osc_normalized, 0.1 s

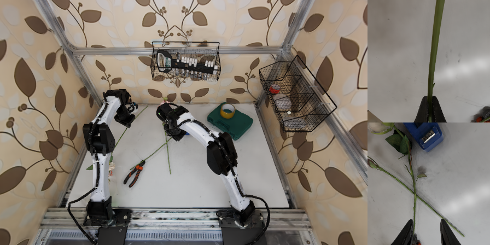R 378 5 130, 25 9 -96, -60 -76 -22, 32. L 478 291 91, 1 2 -100, -39 -92 -2, 3. Camera -139 -61 899, 62 2 -78, 1 -100 -2

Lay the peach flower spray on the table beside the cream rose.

[-0.067, 0.111, -0.062, 0.043, 0.011, -0.010, 0.28, -0.001, -0.002, -0.067, 0.000, -0.003, -0.007, 1.00]
